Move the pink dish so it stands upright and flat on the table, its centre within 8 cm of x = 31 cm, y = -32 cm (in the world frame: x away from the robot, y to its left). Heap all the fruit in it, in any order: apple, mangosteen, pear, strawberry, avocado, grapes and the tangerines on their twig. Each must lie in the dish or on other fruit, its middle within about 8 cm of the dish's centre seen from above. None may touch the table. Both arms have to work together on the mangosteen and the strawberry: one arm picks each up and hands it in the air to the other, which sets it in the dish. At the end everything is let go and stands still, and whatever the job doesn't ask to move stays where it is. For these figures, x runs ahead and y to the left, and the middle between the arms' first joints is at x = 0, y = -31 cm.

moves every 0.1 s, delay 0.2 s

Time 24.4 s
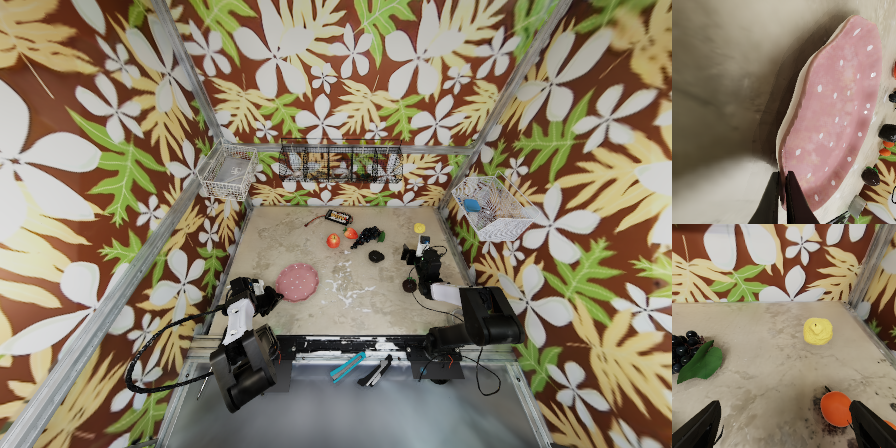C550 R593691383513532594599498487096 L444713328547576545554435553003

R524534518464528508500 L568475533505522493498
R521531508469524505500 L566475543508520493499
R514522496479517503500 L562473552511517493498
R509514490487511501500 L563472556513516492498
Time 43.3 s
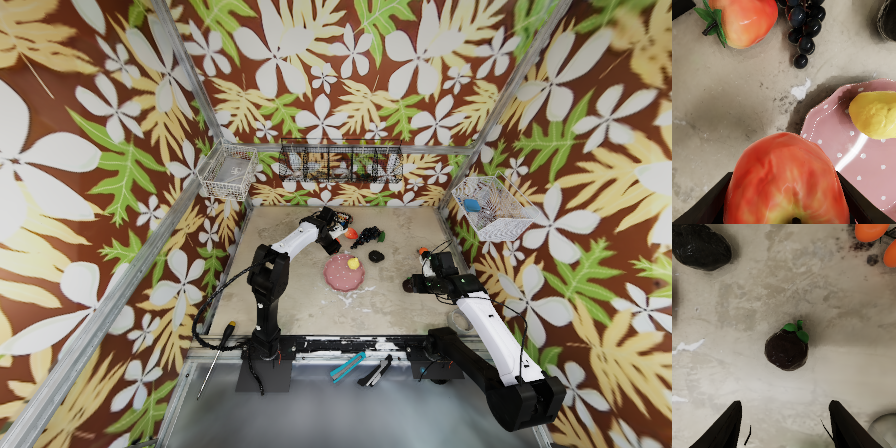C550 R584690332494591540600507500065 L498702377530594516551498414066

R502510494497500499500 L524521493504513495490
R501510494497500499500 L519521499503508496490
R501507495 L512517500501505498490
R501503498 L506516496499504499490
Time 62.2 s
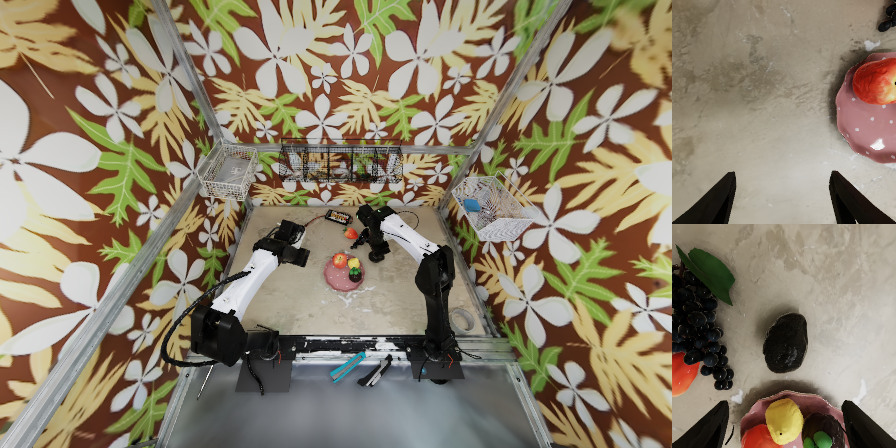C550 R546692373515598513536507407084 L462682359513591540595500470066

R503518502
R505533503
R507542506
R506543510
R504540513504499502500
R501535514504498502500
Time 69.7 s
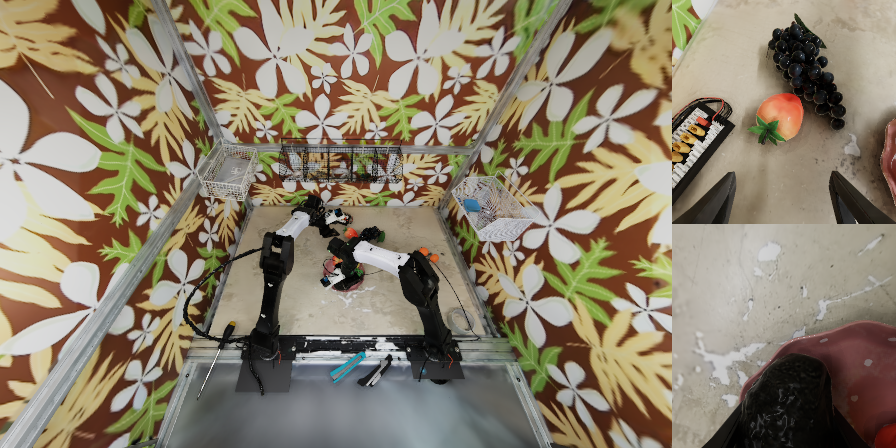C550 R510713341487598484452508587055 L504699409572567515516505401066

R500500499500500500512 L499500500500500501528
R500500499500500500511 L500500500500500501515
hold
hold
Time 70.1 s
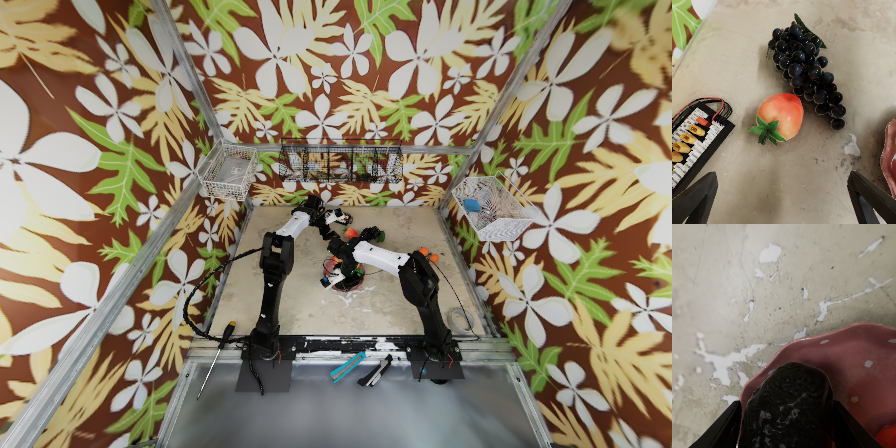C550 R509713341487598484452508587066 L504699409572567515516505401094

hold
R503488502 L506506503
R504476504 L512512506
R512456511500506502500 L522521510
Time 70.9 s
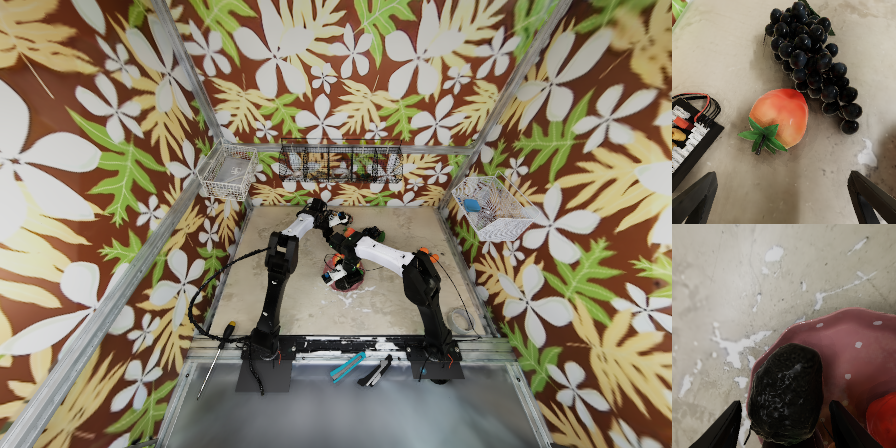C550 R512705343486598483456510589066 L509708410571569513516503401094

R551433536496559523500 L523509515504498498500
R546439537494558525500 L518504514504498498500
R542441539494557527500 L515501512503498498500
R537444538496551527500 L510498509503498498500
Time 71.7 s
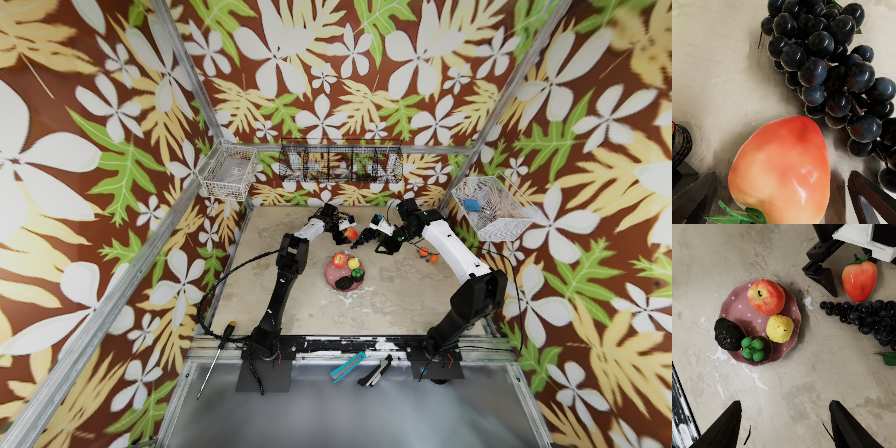C550 R546671365446583515553519582066 L519717413571569515516504401094

R504477511502510510500 L504496503
R500481507504505506500 L504496503
R500483507505504505500 L503496503
R501483508506503504500 L502497502
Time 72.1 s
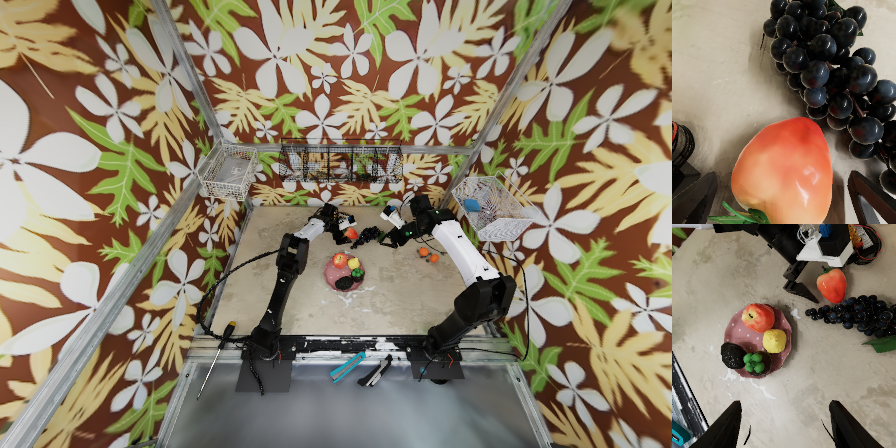C550 R549666368441578522564529571066 L519717413571569515517504402094

R501483508507503503500
R501485506506502502500
R501487504505501502500
R501492503504501501500
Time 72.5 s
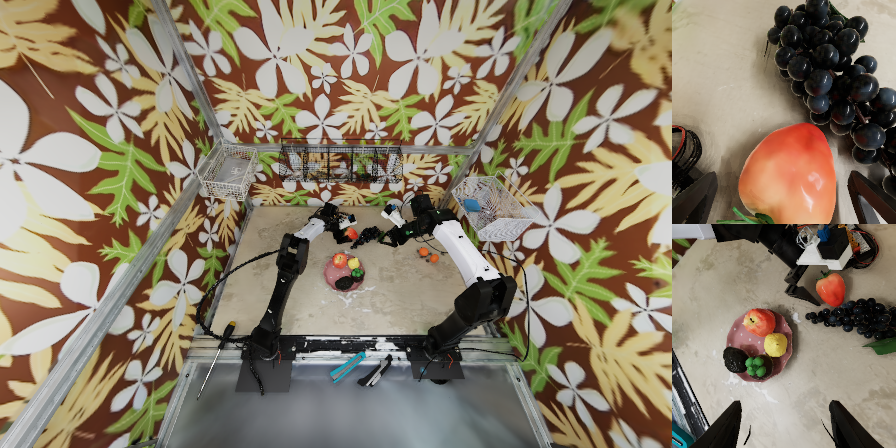C550 R549665369439576524565530570066 L520716414572568516517505402094

R500496503
R500498502
hold
hold
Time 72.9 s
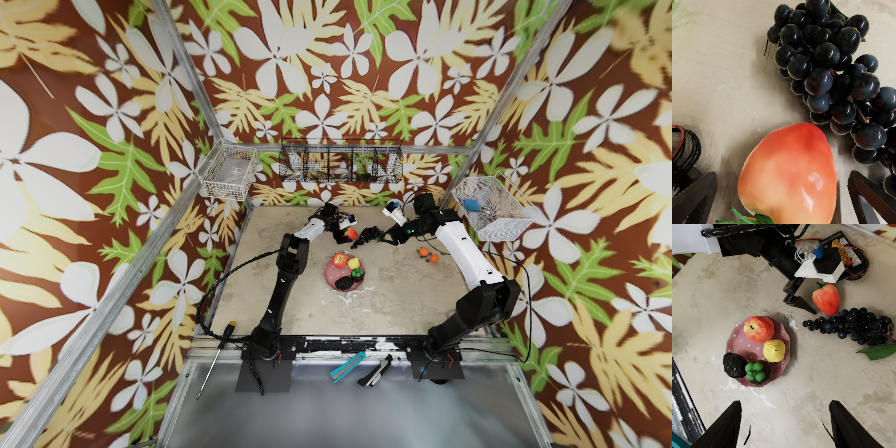C550 R549662370439574528566528570066 L520716414572568516517505402094

hold
R500501500500500499523 L500500499500500500460
R500501500500500499523 L500500499500500500460
R500501500500500499513 L500500499500500500460
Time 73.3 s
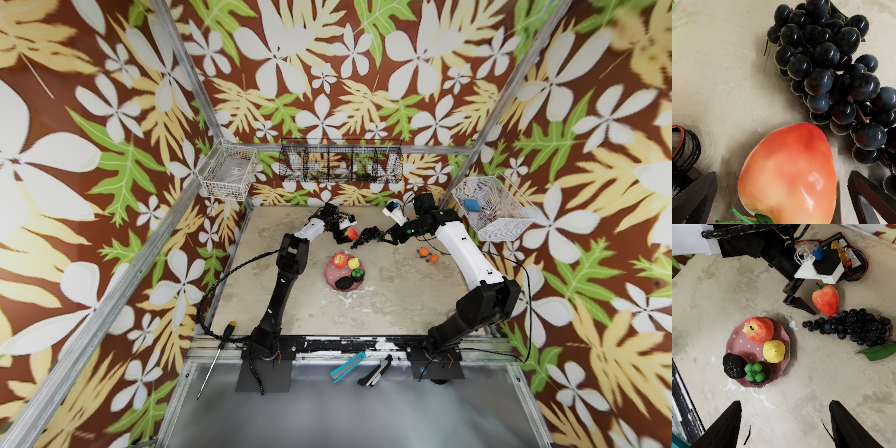C550 R549662370438574528566528570076 L520716414572568516517505402076

L500500499500500500460
L500500499500500500460
L500500499500500500460
L500500499500500500460
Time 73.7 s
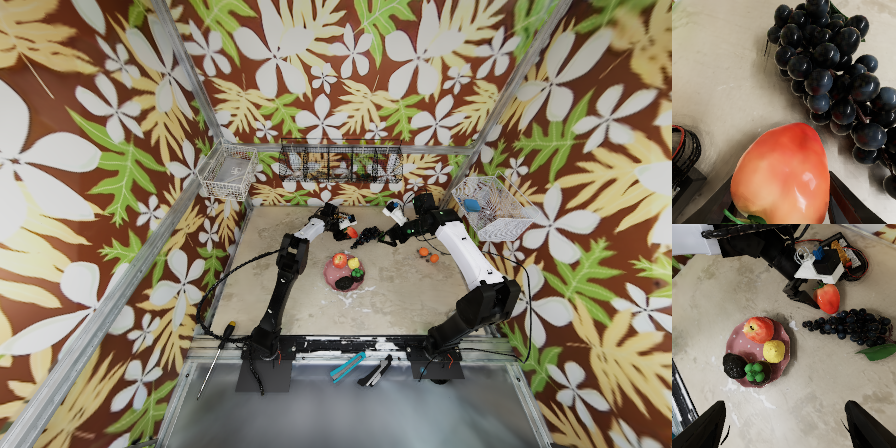C550 R549662370438574528566528570089 L520716414572568516517505402058

L499490498
L498479498
L498458491503502499490
L499436483507504498490
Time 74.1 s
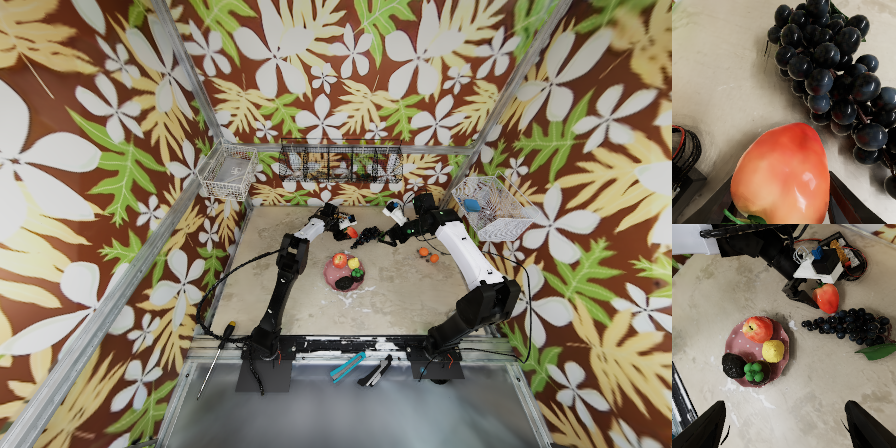C550 R550662370439574528566528570089 L520716414572568516517505402058

L502427474522513493490
L507422469536521488490
L513431467548527485490
L517440471555529484490
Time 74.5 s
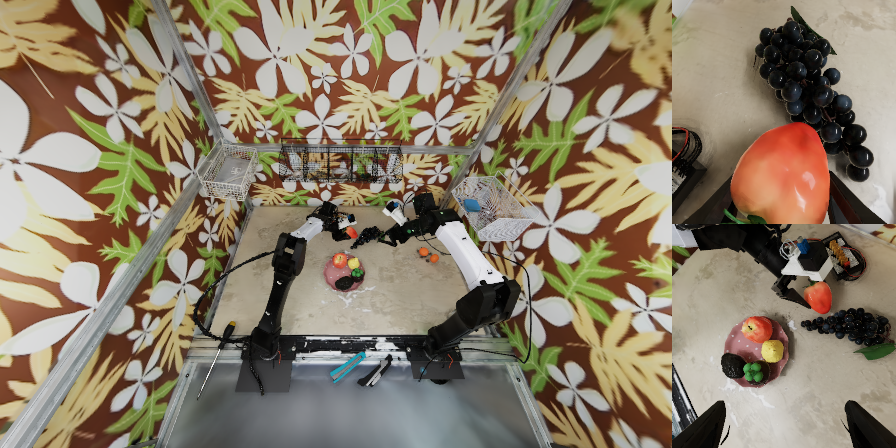C550 R550662370439574528566527570089 L519705406575565516510512401058

L519446472559529484490
L519444472562529484490
L518440472564527484490
L517436472565525483490
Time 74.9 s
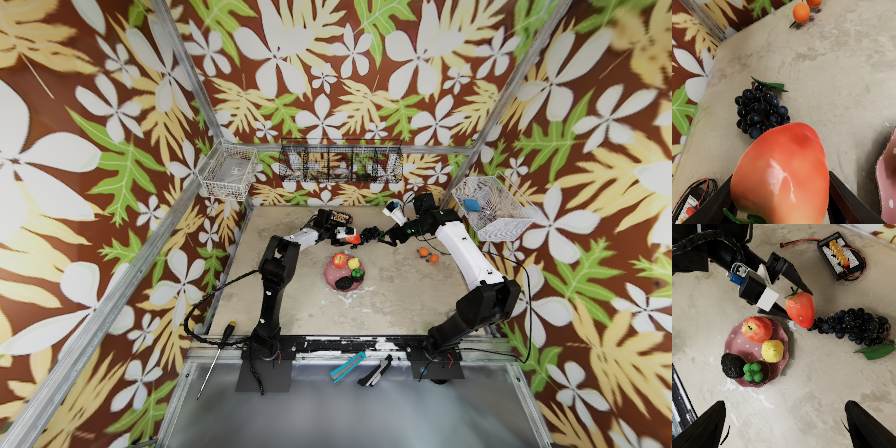C550 R550662370439574528566527570089 L522698393587546517489552415058

L515439474560522484490
L512443476555519486490
L509450481546514489490
L506457483538511490490
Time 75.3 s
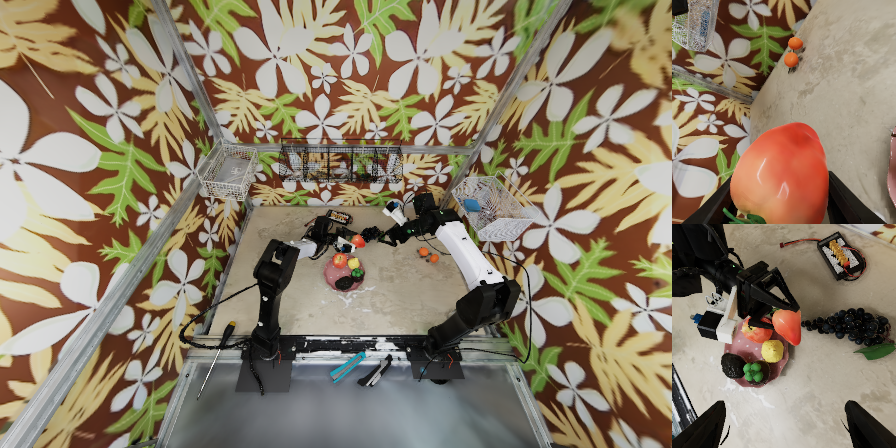C550 R550662370439574528566527570089 L526690385595528515483584449058

R487503504505493498500 L503464489527507493490
R474505508511487495500 L501471494519504495490
R466507512514483494500 L499476498512501497490
R465510516516482493500 L499478498509500497490
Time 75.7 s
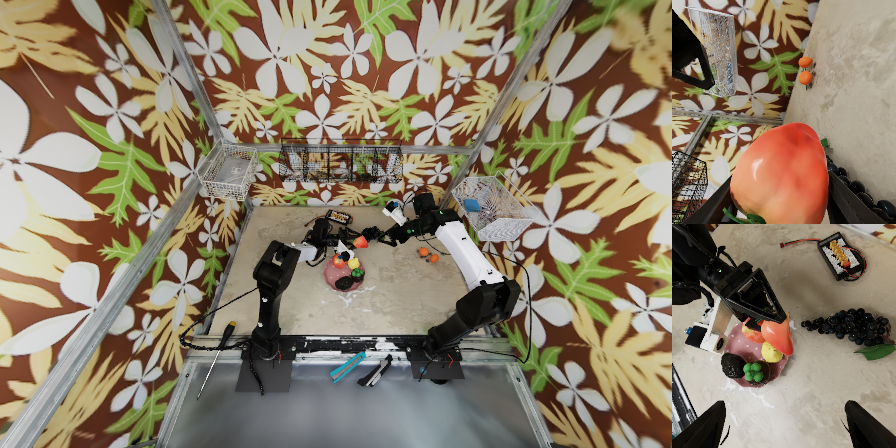C550 R549662370439574528565526572089 L528684380598516510486597478058

R479510515512489495500 L499480499507500498490
R490508512508494496500 L499481499506500498490
R496505509505497498500 L499484499505500498490
R497505507503498499500 L499490500503500499490
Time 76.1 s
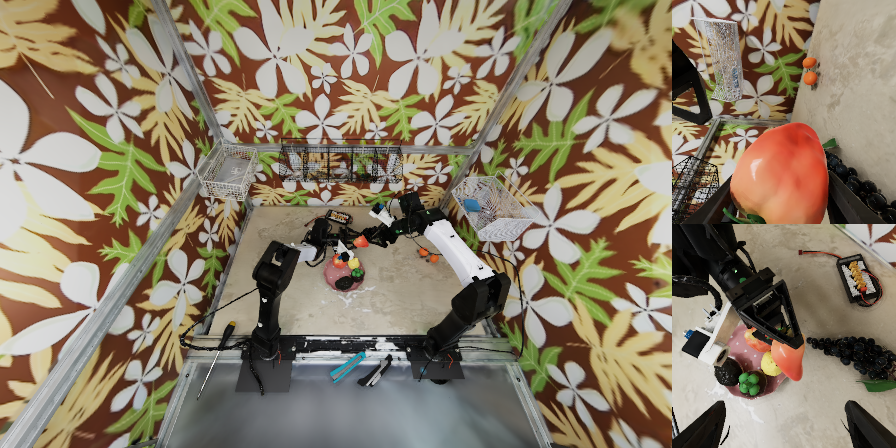C550 R539663372439574528554514583089 L528681380599514510488598484058

R497505506502498499500 L499497501
R497505505502498499500
R497505504 L500502501
R498504503 L500502501
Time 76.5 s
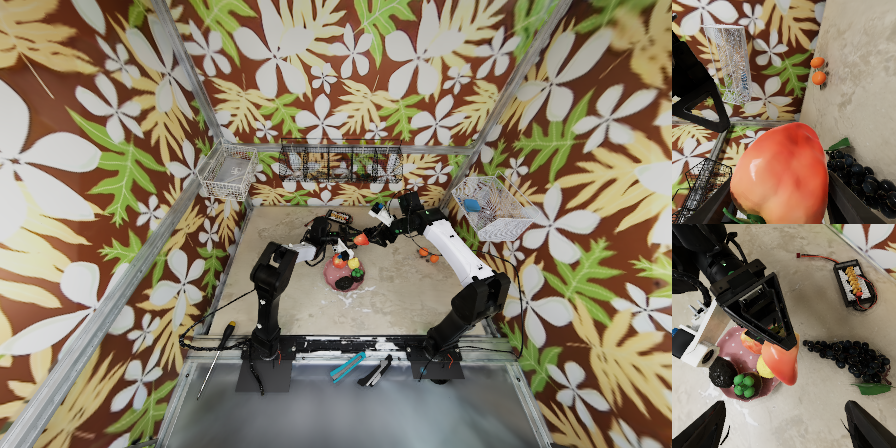C550 R539663374439574529553511584089 L528677380599512510489599488058

R498502501 L500502501
L500502501
L500502501
hold
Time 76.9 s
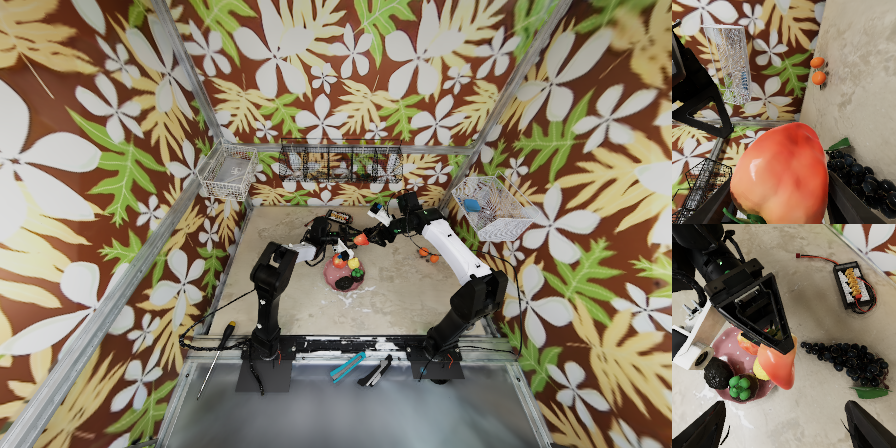C550 R539664374439574529553510584089 L528678380599512510489599488058

hold
hold
hold
R493509501
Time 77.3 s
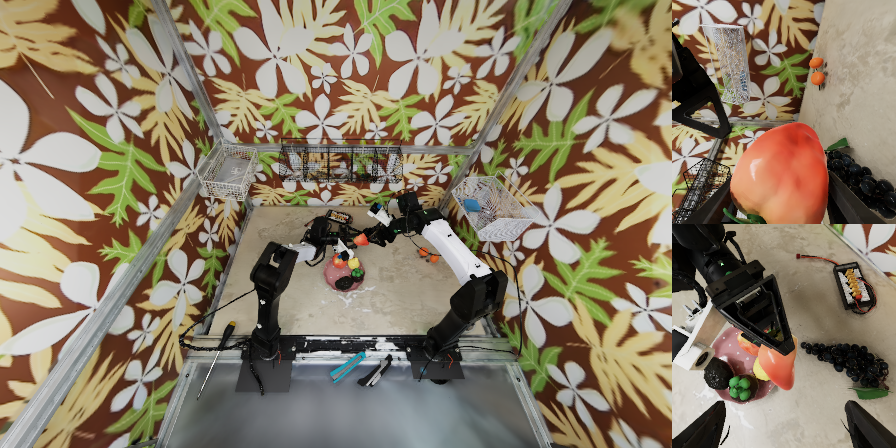C550 R539664374439574529552510585089 L528678379599512510489599487058

R484516503
R475527506
R471535509
R475535512498503500500
R479529514499504501500
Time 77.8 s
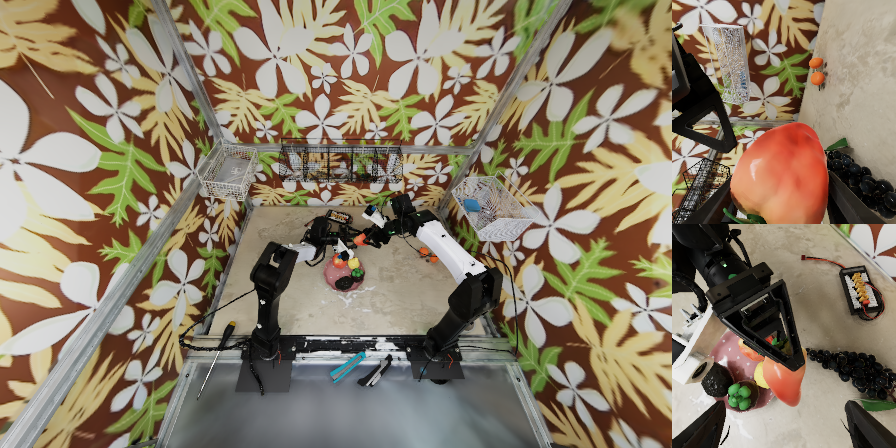C550 R533668375439574528550509586089 L528678379599512510489598487058

R485520513500504501500
R489514511501503502500
R494508507501503501500
R498506504
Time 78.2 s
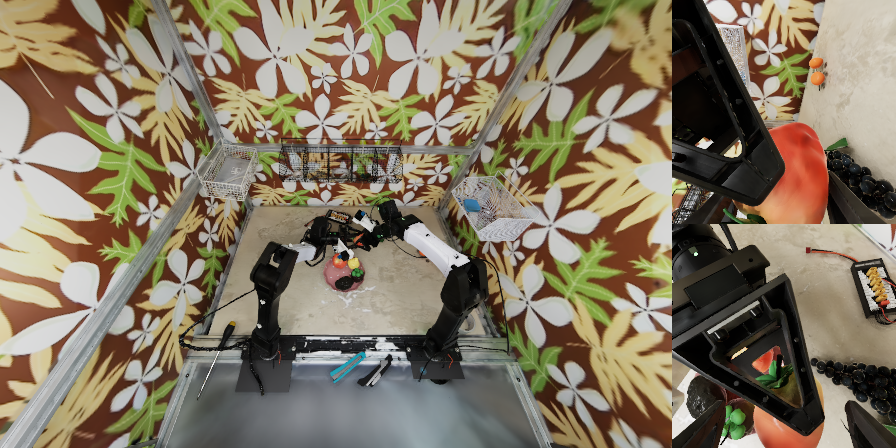C550 R525678378439574528550510586089 L528678379599512510489599487058

R500505502
R500505500
R501506499497502500500
R501506499497502500500
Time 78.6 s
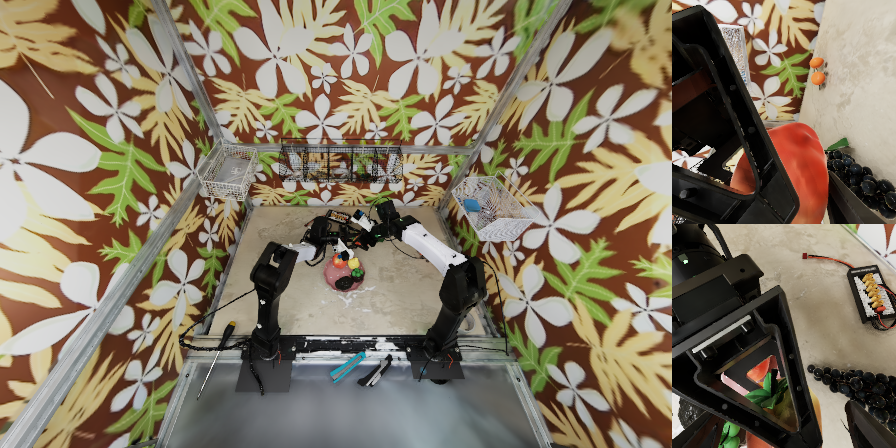C550 R525678380439573530551508586089 L528678380599512510489599487058

R501505499
R501504499
R501502499
hold
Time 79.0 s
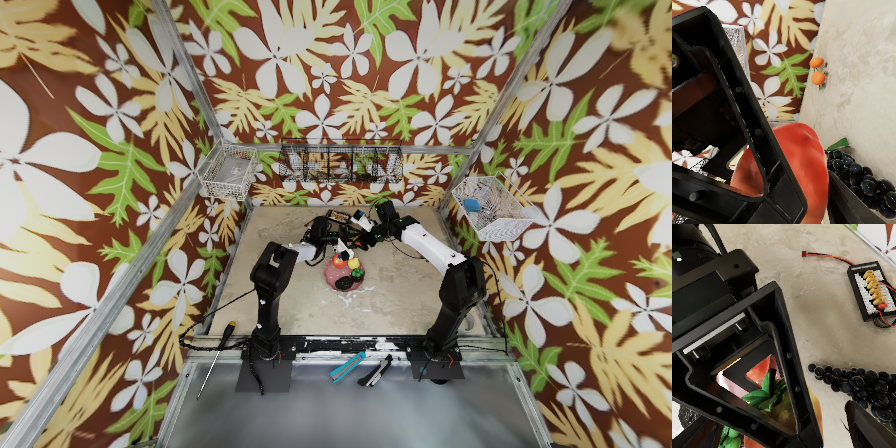C550 R525679379439574529552510585089 L528678380599512510489599487058

hold
R500500500500500500460
R500500500500500500460
R500500500500500500460
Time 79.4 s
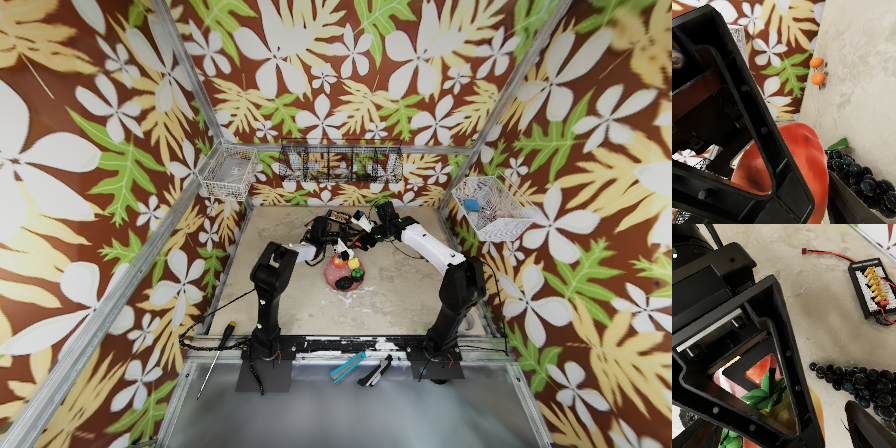C550 R525679379439574529553510584071 L528678380599512510489599487058

R499499499500499501460
R499499499500499501460
R499499499500499501460
R499500499500499501460
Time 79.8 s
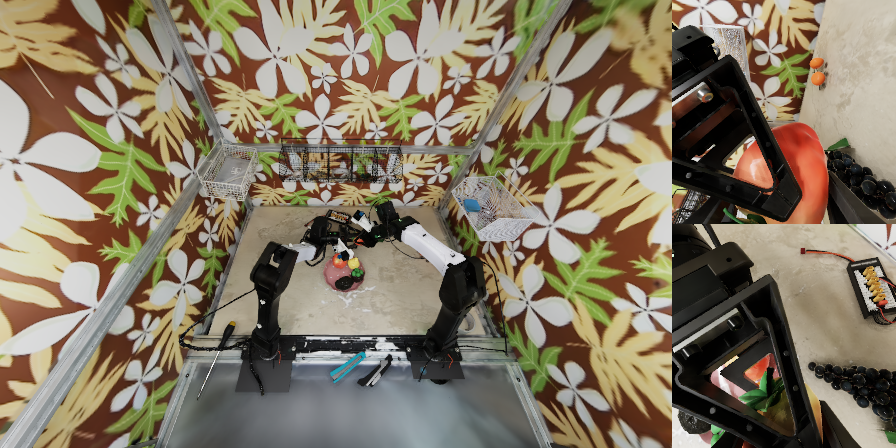C550 R525679379440574529553510584046 L528678379599512510489599487058

R499500499500499501460
R499499499
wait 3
L500500500500500500522
L500500500500500500522
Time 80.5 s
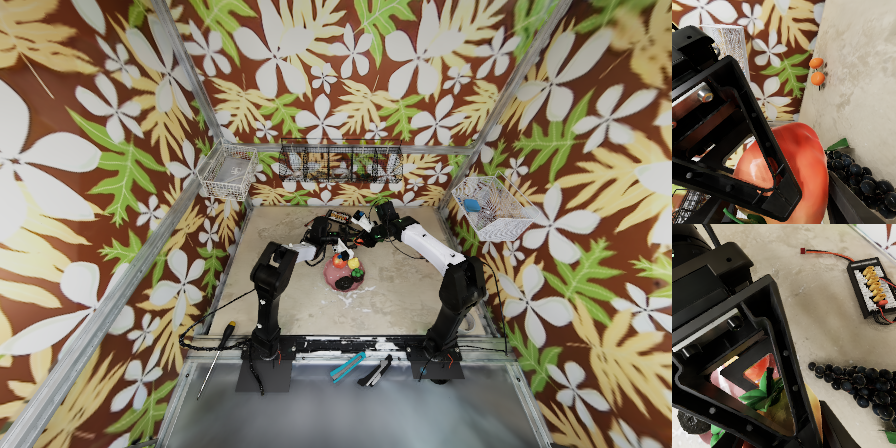C550 R525679379440574529553510584046 L528678379599512510489599487058

L500500500500500500519
R501498501
R502499502
R502499502
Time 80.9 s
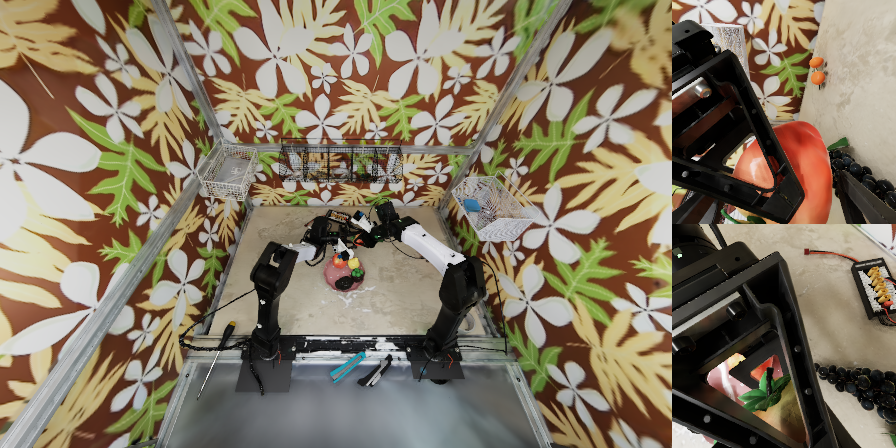C550 R524679379438574528552512585046 L528678380599513510489599487078

R502499502 L487499499
R501499502 L475498497
R501499502 L453497491498499501500
R501499502 L432494485496498501500
R506496496499503498490 L427489480483488502500
R510492490496505497490 L432488477469479503500
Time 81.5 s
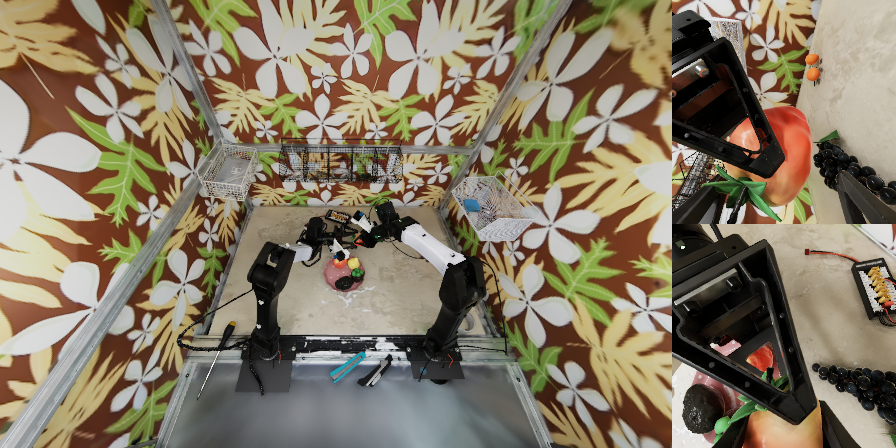C550 R524679379438574528552512585046 L520680380598514513488598483078

R496500478488514491490 L441496474456471502500
R480506468481523487490 L443505477448465502500
R460511459479534482490 L441516480444460501500
R453519457480543478490 L438523481441456501500
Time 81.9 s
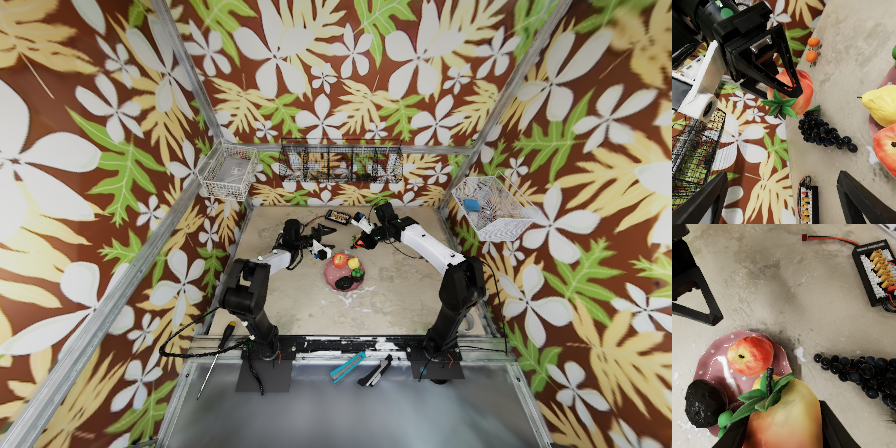C550 R524681376444579526557514581046 L499673375593521530493591458078

R456535459485553475490 L437527479441453500500
R463545461492559473490 L436528476441452499500
R478553471500553477490 L434528474443449498500
R488555482507544483490 L433524473446447498500
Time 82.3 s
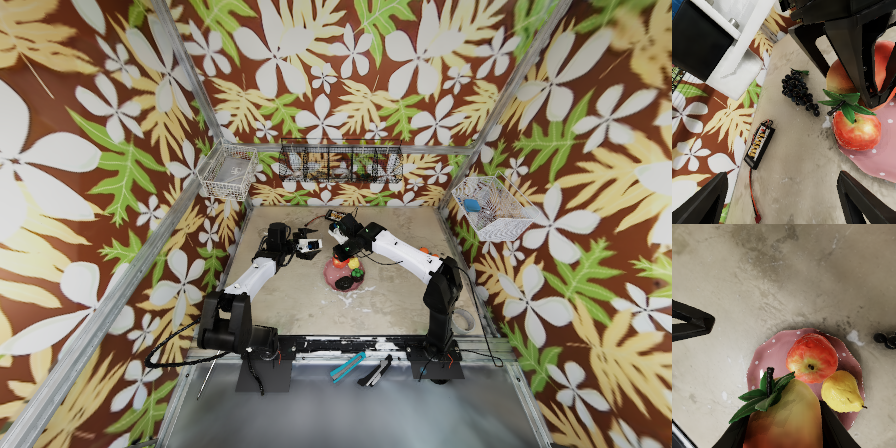C550 R499688357471593525583512554046 L479674372572545552524555420078

R505551497508532489490 L433518472451446498500
R511547510507522493490 L433516470454445499500
R511538513506515496490 L438515469460448500500
R506530512506509498490 L444514469464452501500
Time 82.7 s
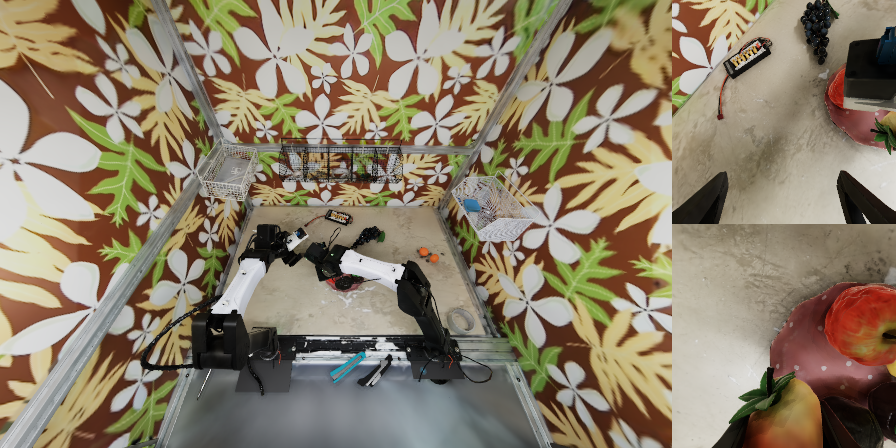C550 R493703349492595531596498530046 L461678368547568556561521423078

R506518511505507499490 L454514471470460502500
R506510509504505498490 L461513475475466502500
R507506508504505497490 L475510480483478502500
R508505507503504496490 L485507485489487501500
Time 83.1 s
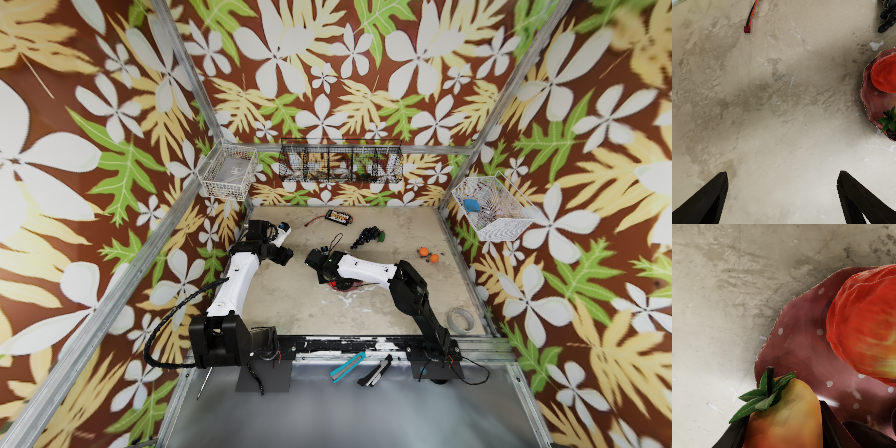C550 R494711351494594534597498523046 L444680363520586546591501458078

R509505506503504496490 L493503489494494501500
R509506505502504496490 L495501492497496500500
R508505504502503496490 L496500494498498500500
R506504503501502497490 L497500495
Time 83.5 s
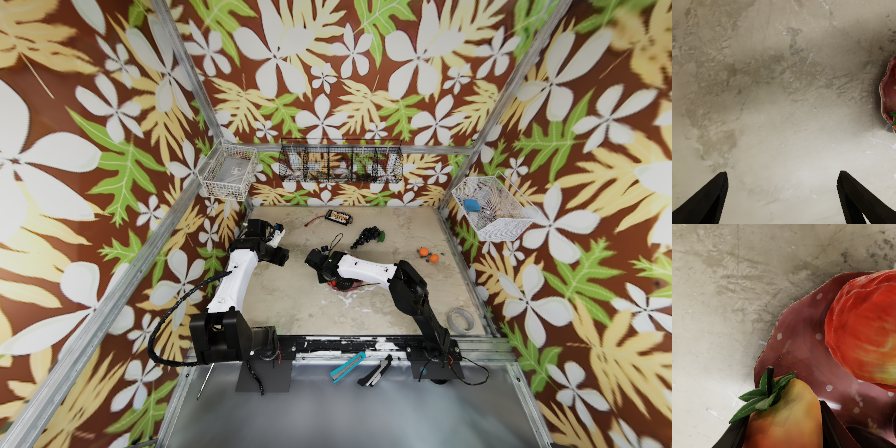C550 R494712352495593536598497521046 L441682360515590541595499468078

R505502501 L498499496
R503501500 L499499497
R502500499 L499498499
R502500498 L500498500
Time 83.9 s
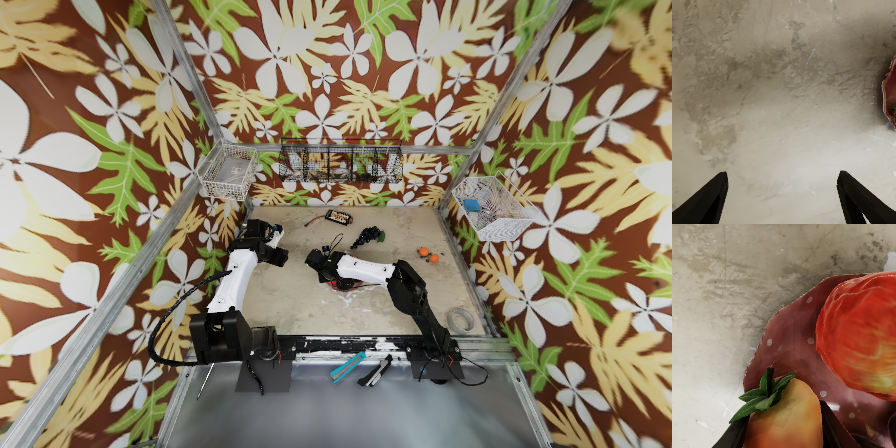C550 R495713353497593537598495519046 L440682359514591539595498469078

R501500498 L500498500
L501498500
L501498500
hold
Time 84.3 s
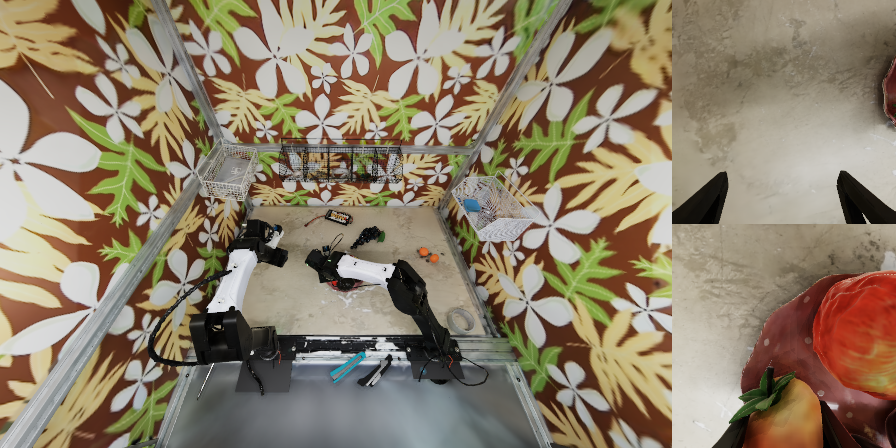C550 R496713353498593537598495519046 L440682359514591539595498469078

hold
hold
hold
R499500500500500501514
